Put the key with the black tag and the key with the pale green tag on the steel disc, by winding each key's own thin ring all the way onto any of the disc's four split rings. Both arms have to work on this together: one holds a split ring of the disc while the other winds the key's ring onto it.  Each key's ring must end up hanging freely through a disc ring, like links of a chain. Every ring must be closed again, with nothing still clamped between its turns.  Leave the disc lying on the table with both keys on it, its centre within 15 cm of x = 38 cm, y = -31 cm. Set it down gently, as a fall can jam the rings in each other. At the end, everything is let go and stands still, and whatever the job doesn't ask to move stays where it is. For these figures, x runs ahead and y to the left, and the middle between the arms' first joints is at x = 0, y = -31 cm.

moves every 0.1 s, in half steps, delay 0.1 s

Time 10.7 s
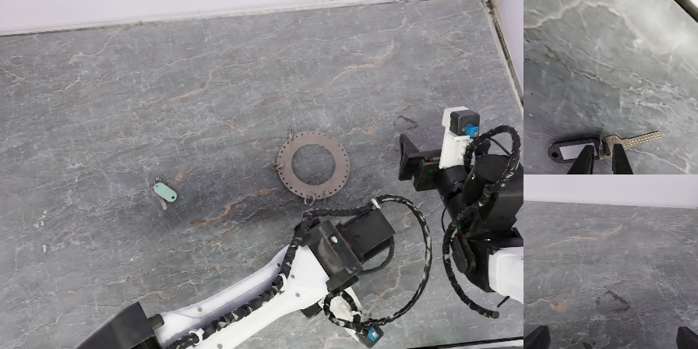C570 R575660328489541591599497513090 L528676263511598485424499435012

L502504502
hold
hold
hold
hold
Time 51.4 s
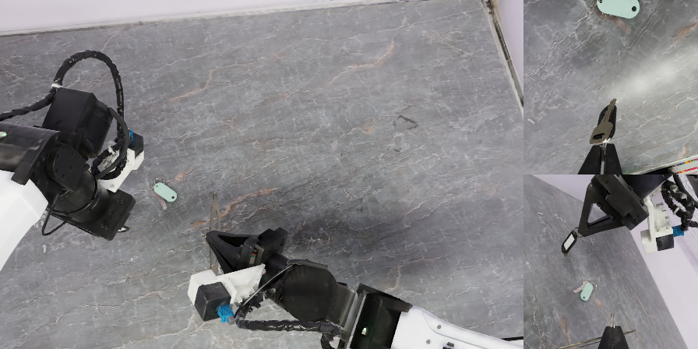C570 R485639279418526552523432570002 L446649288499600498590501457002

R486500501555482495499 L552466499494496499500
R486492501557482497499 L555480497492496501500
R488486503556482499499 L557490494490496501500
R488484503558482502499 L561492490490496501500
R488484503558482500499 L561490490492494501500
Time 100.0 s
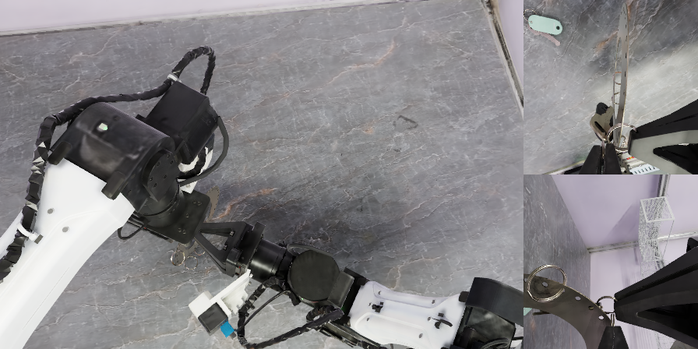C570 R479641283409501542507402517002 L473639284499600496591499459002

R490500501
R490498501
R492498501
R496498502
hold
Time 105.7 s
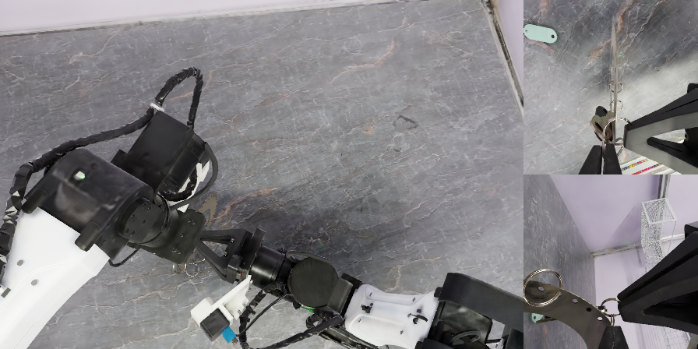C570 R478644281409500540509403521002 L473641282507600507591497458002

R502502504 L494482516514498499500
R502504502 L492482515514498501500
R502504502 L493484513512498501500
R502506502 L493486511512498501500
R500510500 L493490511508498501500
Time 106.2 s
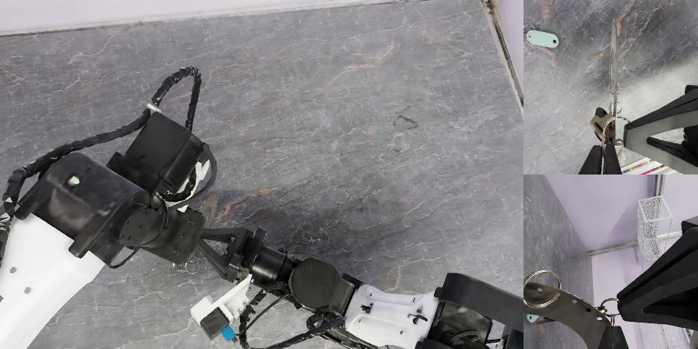C570 R479643281409498542512403521002 L473640282508599510591497458002

R500514500499500494499 L493494511508498503500
R500516500499500492499 L495498510
R500518500499498492499 L495498510
R500518500499498492499 L493498507
R500518498499498492499 L493498505
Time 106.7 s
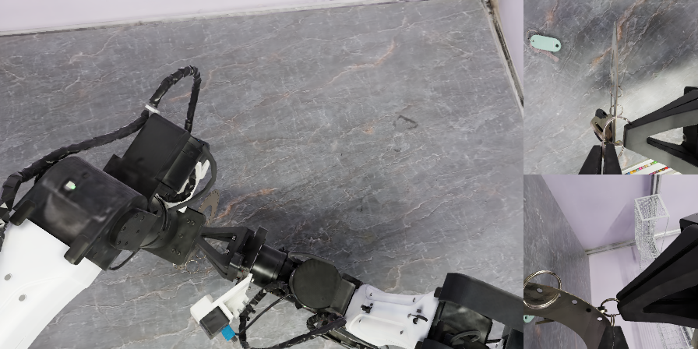C570 R479642282410497543513403520002 L474639283508599513590498457002

R500518498499498492499 L493498505
R500518498499498492499 L493498505
R498520498497498492499 L493498505504498500500
R498524498497498492499 L495500506506498501500
R498526496495498491499 L496500504510498499500
R496530496495498493499 L496500504510498499500
R496532496493498493499 L496500504510498499500
R497534494493498491499 L496502504510500499500
R497538494493498491499 L498502504510500497500
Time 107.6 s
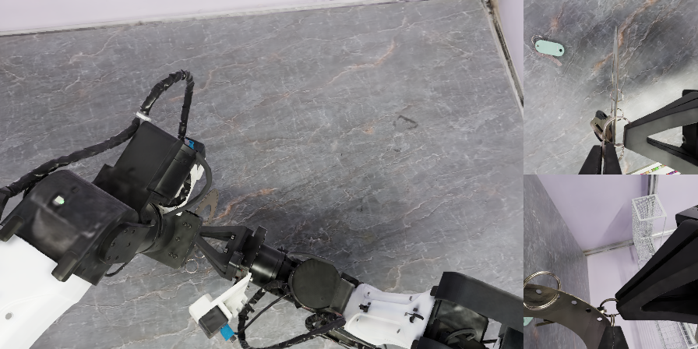C570 R478642282410495543515403521002 L473638283510598518591499458002

R497540494493498491499 L498500504510500497500
R499538494493498489499 L499500506508500499500
R500538496493500489499 L501500508
R500536496493500487499 L501498508
R500536496495498487499 L501498508
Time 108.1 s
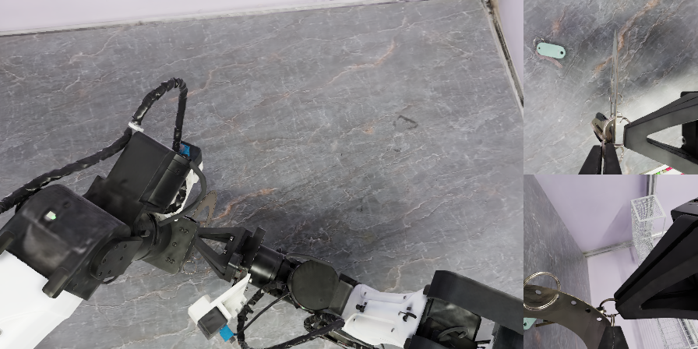C570 R478642281410494542516404522002 L473639282511597522591499458002

R501538494495498487499 L501498506
R501538494495498487499 L501500506
R501538494495498487499 L501500506
R501538494495498487499 L500500504
R499536494495496487499 L500498504
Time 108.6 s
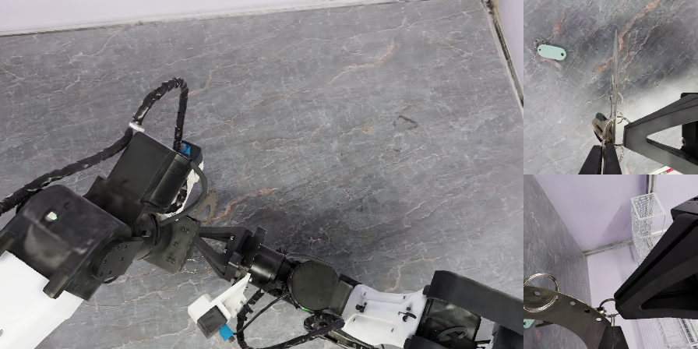C570 R478642282410494543517404522002 L473639283511597522591499458002

R499538492495496487499
R499536492495496487499
R499540490493496487499 L500498502504500498500
R501544486491496487499 L500498502508500497500
R502546484491496489499 L500498502511500495500
R504550482489496489499 L500498502513500495500
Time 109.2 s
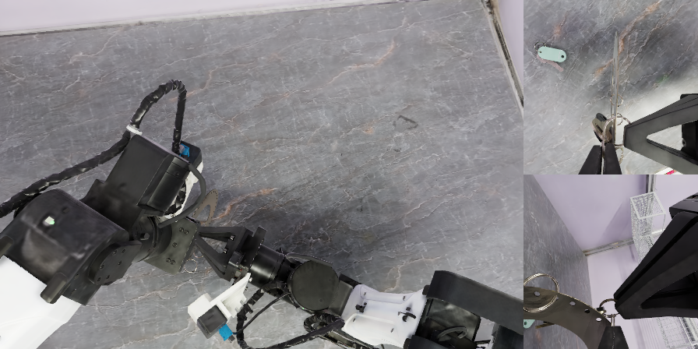C570 R478642282410494543517404523002 L473639283512596524591499458002

R504550484493496487499 L501498506502500500500
R505550488498498484499 L501498508491500505500
R505550490500498482499 L501498510481498510500
R505552490502498480499 L501500510475498514500
R505554490504496478499 L499504506470498515500
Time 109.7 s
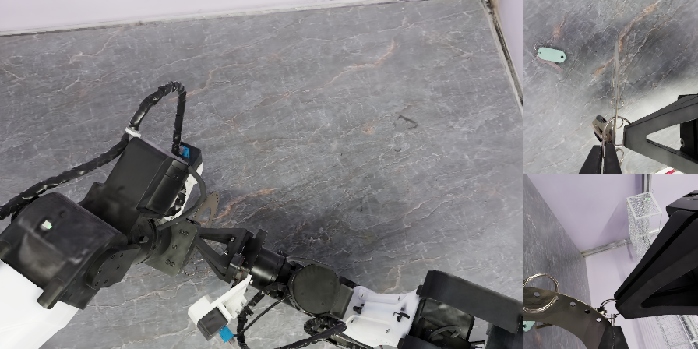C570 R478642281411492544520405523002 L473638283511597523590499457002

R503554486506494477499 L496506502469498513500
R503550486508492477499 L496504500467498513500
R501548488508494477499 L493508493462498514500
R501548486504492478499 L491506491477498508500
R498548484498492480499 L489506487490498501500
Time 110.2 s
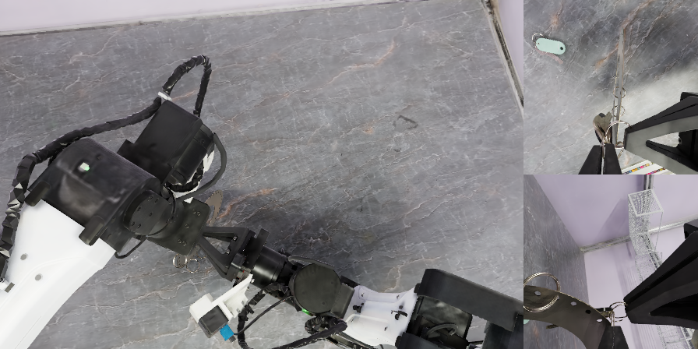C570 R479643282411493546518404520002 L475638285504599510591501458002

R496546482496490483499 L487506485500498496500
R496546482491490485499 L487504485507498493500
R496542482489490487499 L489500487511498491500
R496540483487492489499 L491498489513498491500
R495542485489494487499 L491500491507498495500
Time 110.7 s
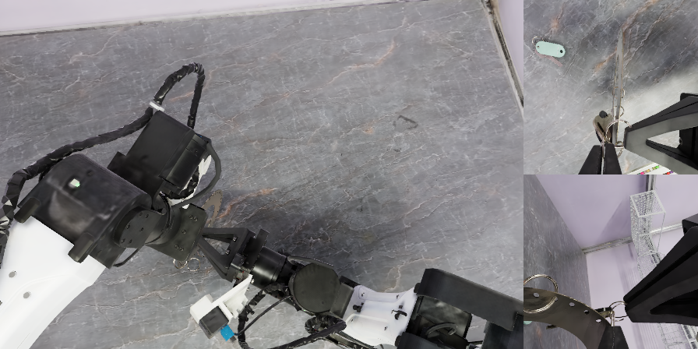C570 R479643282411493544517404521002 L474639284507598516591500458002

R497542488491494487499 L493500493
R499544488493494485499 L494502495
R499544490494494483499 L494504495
R499544490494496483499 L494504495
R499544490494496483499 L494504495
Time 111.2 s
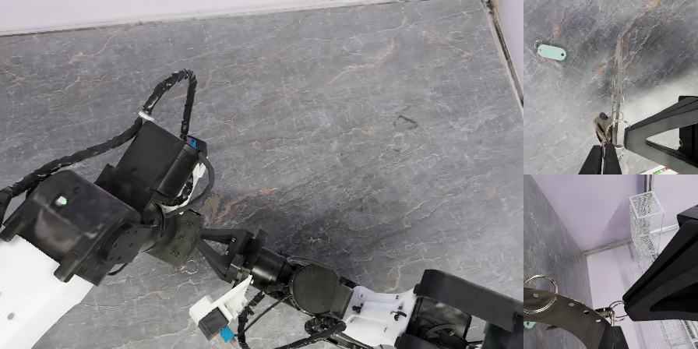C570 R479643281410493544519405523002 L474638284509598520591500458002

R499544490494496483499 L494504495
R499544490496496483499 L494504495
R499544490496496483499 L494504495
R499544490496496483499 L494502495
R499544490496496483499 L494502495
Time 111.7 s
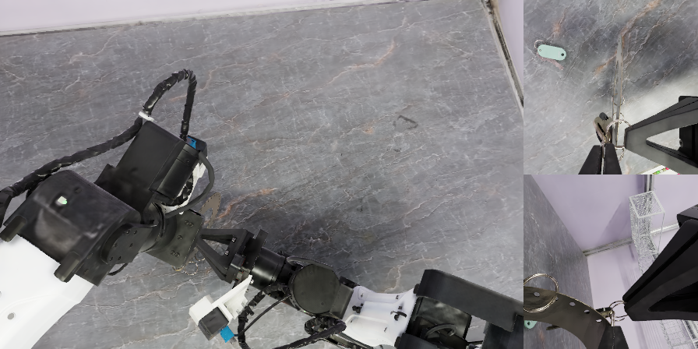C570 R479643281410493544519405523002 L474638284509598520591500458002

R499544490496496483499 L496502496
R499544490496496483499 L496502496
R499544490496496483499 L494502495
R499544490496496483499 L494502495
R499544490496496483499 L496502496
R499544490496496483499 L496502496
R499544490496496483499 L496502496
R499534492494496483499 L496502496502500498500
R498526496493494485499 L494502495506500497500
R498516500491494485499 L496500496511500495500
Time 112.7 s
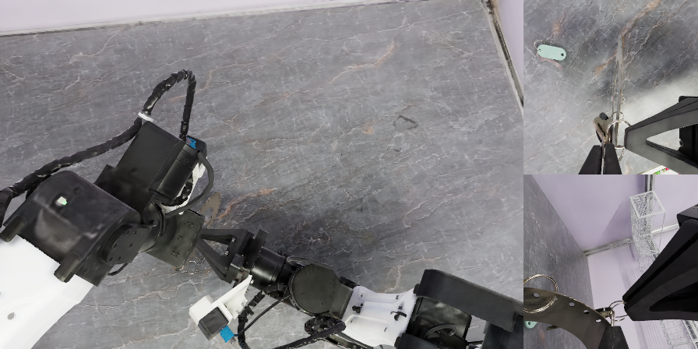C570 R478644281410494544518405524002 L473639284510597520591500458002

R498504504491496489499 L498496498515500493500
R499498508493498489499 L500496500517500494500
R499494510493498491499 L500500500517500494500
R499494508490498495499 L504502502515500493500
R501494508488498499499 L506504503515500493500
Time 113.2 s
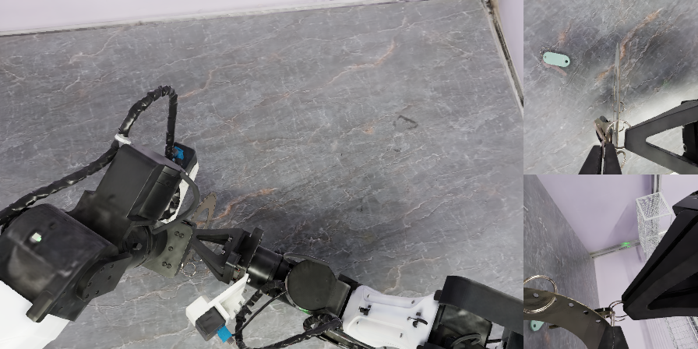C570 R477642281409499542514405528002 L472638283514594530591500458002

R503494506486500503499 L506504503515500493500
R503492506483500504499 L508504501517502492500
R503488506483500504499 L508500503519502492500
R503486508483500506499 L508500503519502492500
R503486508481502508499 L510498505521502492500
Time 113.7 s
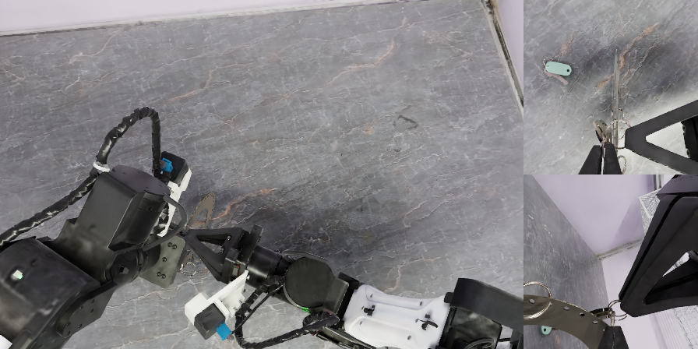C570 R477642280409501540516409538002 L472638282519590540591499459002

R503488506477502510499 L510500505521502492500
R503486506475502512499 L511500507523502492500
R503484506473502513499 L511498507525502492500
R503482508470502515499 L511496509525502492500
R505480509470502515499 L511496509525500492500
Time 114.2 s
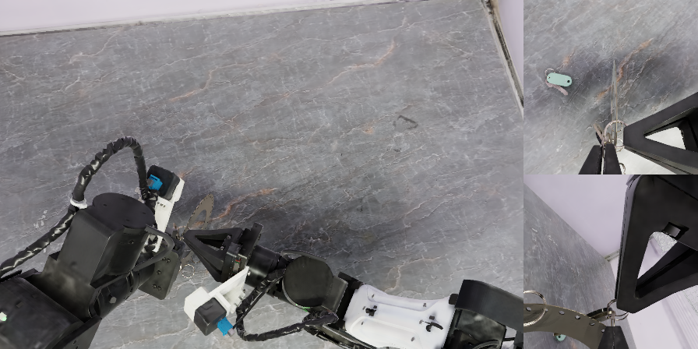C570 R477642280408502540520417551002 L471638281524583551591499458002

R505478509470504517499 L511494511525500490500
R505478507468504517499 L511494511527500491500
R503476508468504519499 L511494511527500491500
R505474511466506519499 L511494511529500491500
R505472511466506519499 L511492513529500491500
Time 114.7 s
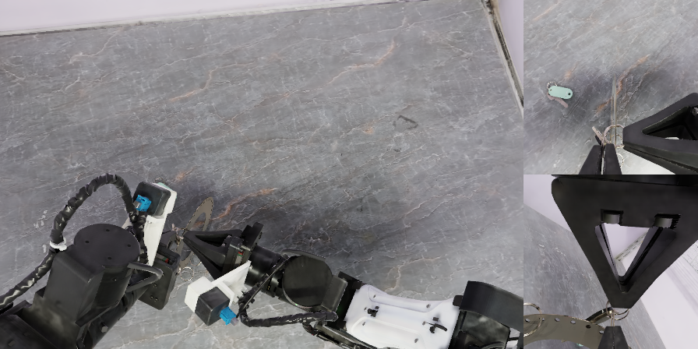C570 R476642280408504539526431568002 L471637281529573562591500458002

R505470511466506521499 L511492513529500489500
R505470513468506521499 L513488515531500489500
R505468513468506521499 L513488515531500489500
R505466513468506523499 L513486515531500489500
R505464513468506523499 L513484515533500489500
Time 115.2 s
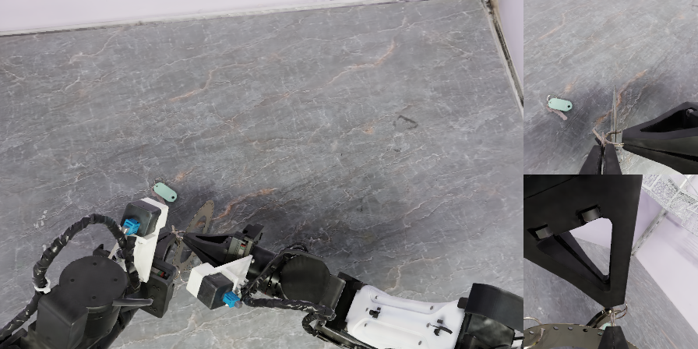C570 R476643279408507538530450581002 L471638280533561572591499459002

R505462515476506522499 L513482515529500491500
R505462513484506519499 L512482517525502494500
R505462513490506515499 L512480517520502496500
R505462513493506513499 L513482515520502496500
R505462513495506514499 L513480515521500494500
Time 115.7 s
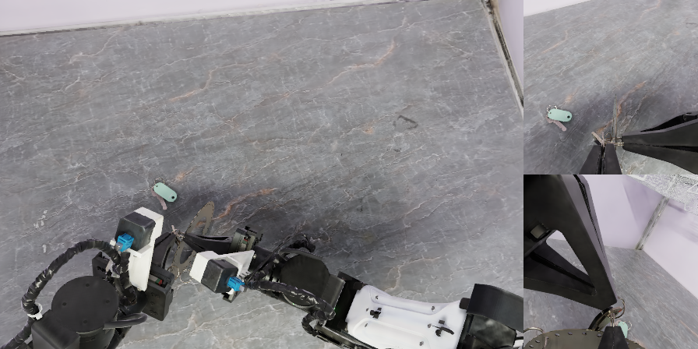C570 R476643279408508538534466588002 L471638280535552577591500459002

R505462511495504514499 L511480515521500494500
R505462511497504514499 L511480515521500494500
R505462511497504514499 L511480515521500494500
R503462510497504514499 L511480515521500494500
R503462510497504514499 L511478515521500494500
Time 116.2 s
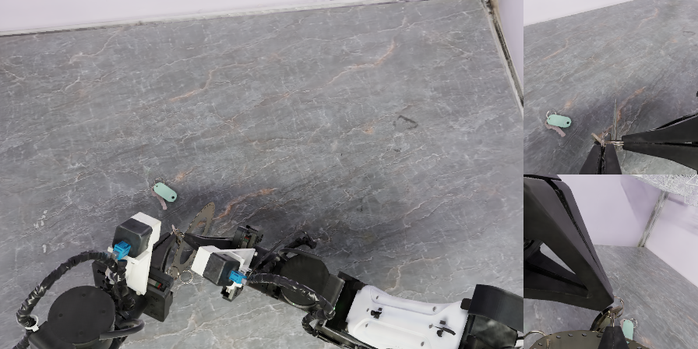C570 R476643279408508539535473590002 L471639280537547580591500458002

R503462508499504514499 L511478513518500496500
R503462508503504512499 L511478513514500497500
R503460508505504511499 L511478513514500497500
R503460508507504511499 L511478513512500497500
R503462508507504511499 L511478513512500497500
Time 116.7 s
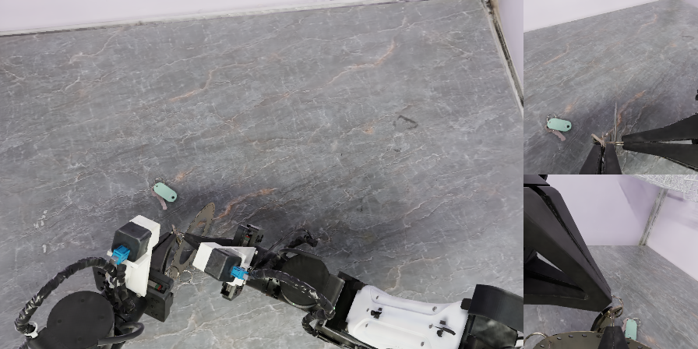C570 R476643280408508539536478590002 L471639280537544582591501458002

R503464508507502509499 L511480511510500497500
R503466506507502509499 L509482509509500495500
R502466504507502509499 L507486507505500494500
R502468504505500507499 L506488505505502494500
R502470502505500507499 L506490503
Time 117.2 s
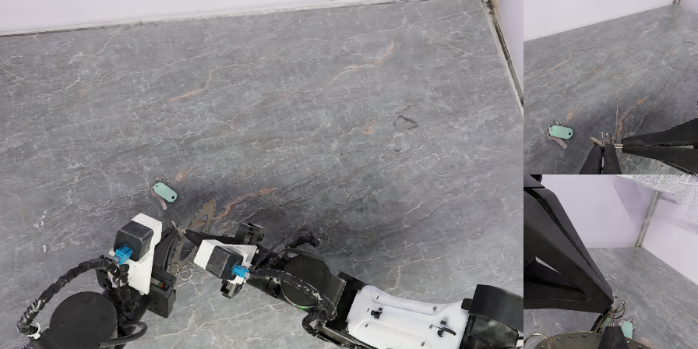C570 R477642281409506541539478589002 L472637282536541584591502459002

R502472502506498505499 L504492500
R500474500506498505499 L504494500
R500476500506498505499 L502496500
R500478500506498505499
R500478500506498505499
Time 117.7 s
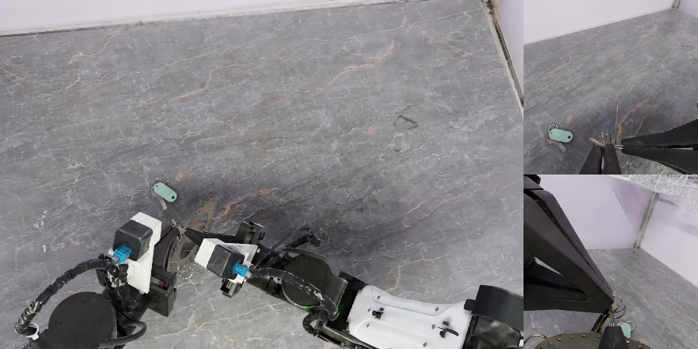C570 R477641281409505542540478589002 L472636282537539584591502459002

R500480500506498505499
R500484500506498505499
R500482500506498505499
R500484500506498505499
R500484500506498505499
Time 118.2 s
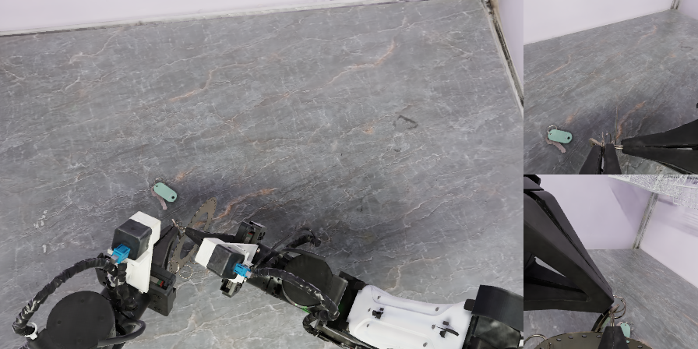C570 R477641281409505542540478589002 L472636282537539584591501459002

R500484500506498505499
R500484500506498505499
R500484500506498505499
R500484500506498503499
R500484500506498503499
R500486500506498503499
R500484500506498503499
R500486500506498503499
R500484500506498503499
R500486500506498503499
R500486500506498503499
R500486500504498502499
R500486500504498502499
R500486500504498502499
R500486500504498502499
R498476498506498503499
R496468496504498502499
R495458493
R493452493506498505499
R493452493505498507499
R492454495507498509499 L500506500
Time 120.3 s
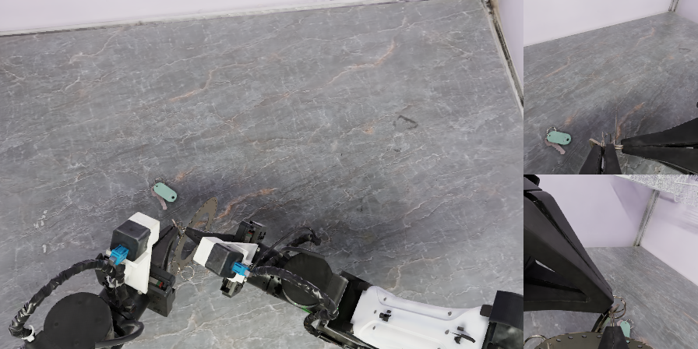C570 R477640281410508542539478589002 L472635282538538584591501458002

R492454495507498509499 L500506500
R492456495509498511499 L500506500
R493454493509498511499 L500506500
R492460495509498511499 L500506500
R492466497509498511499 L500506500
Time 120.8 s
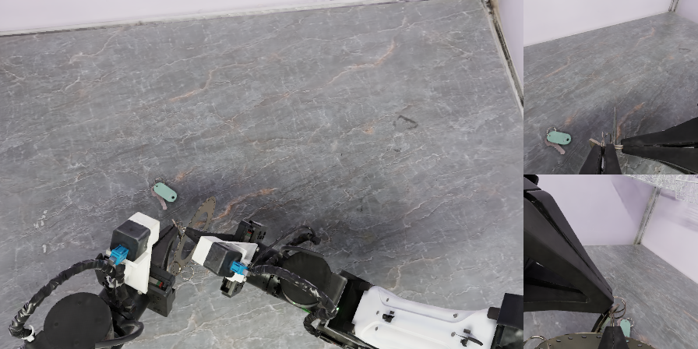C570 R477640281410509542539478589002 L472635282538538584591501458002

R494472497509498513499 L500506500
R494478499509498513499 L500506500
R494482499509496513499 L500506500
R496488500509496511499 L500506498
R496486500507496511499 L500504498
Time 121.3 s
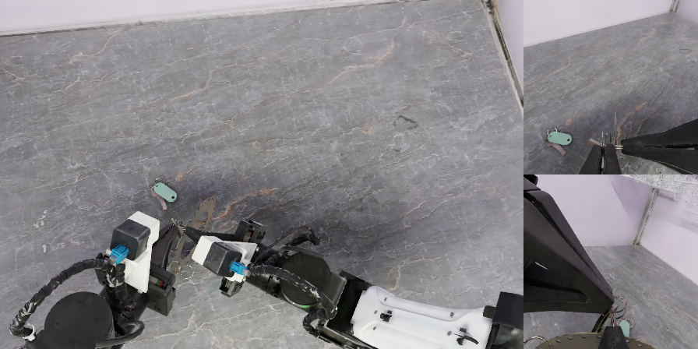C570 R477640281410508542540478589002 L472635282538538584591501459002

R496484498507496509499 L502502496
R498484498507496509499 L502504496
R498484498507496509499 L502502496
R498484498507496509499 L502502496
R498484498507496509499 L502504496
R498484498507496509499 L502504496
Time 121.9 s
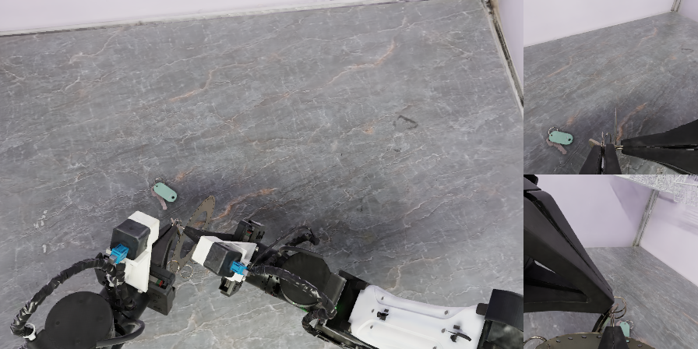C570 R477640281410507542540478589002 L472636283537538585591501459002

R498484498505498507499 L502502496
R498484498503498506499 L500504498
R498484498503498506499 L500504498
R498484498503498506499 L500504498
R498486498 L502504496
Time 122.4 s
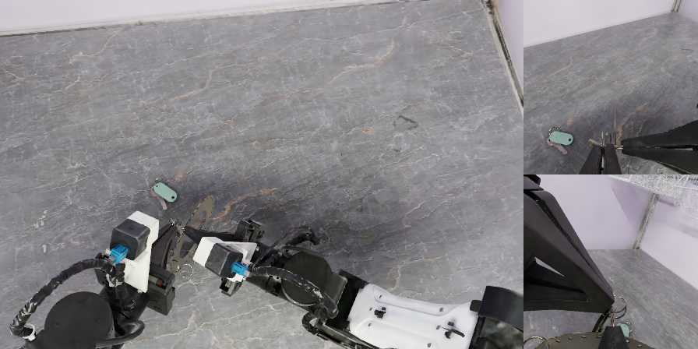C570 R477640281409505542539477589002 L472635283537538585591501459002

R498486498 L502504496
R498488498 L502506498
R498490498 L502508498
R498490498 L500508498
R498490498 L502508496
R498492498 L502508498
R498492498 L502508498
R498492498 L500508498
R498492498 L500508498
R498492498 L500508498
R498492498 L500508498
R498492498 L500506498
R498492498 L500506498
R500492498 L498506500
R502490498 L498506500
R502490498 L498504498
R504490500 L500504498
R504490500 L498504498
R502490500 L498506500
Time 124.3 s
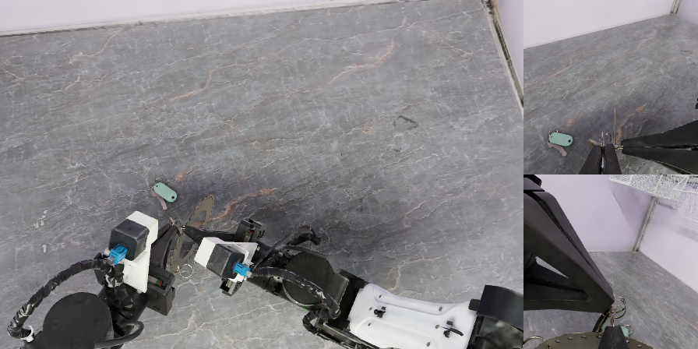C570 R477640281409504541539476589002 L472635282537537585591501459002

R502490500 L498504498
R502490500 L500506498
R502490500 L500504498
R502490500 L498506500
R502490500 L498504500
R502490500
R502490500 L500504498
R502490500
R502490502
R500490502
R500490502 L498504500
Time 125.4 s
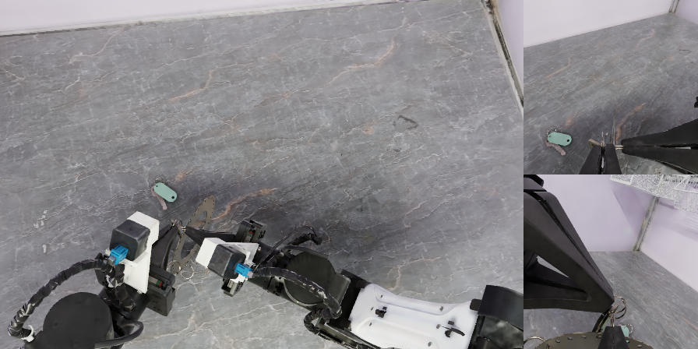C570 R477640281409504541539477589002 L472635282538538584591501459002

R500492502
R500494502
R500494502 L498504500
R500494502 L498504500
R500496502 L498504500
R500496502 L498504500
R500496502 L498504500
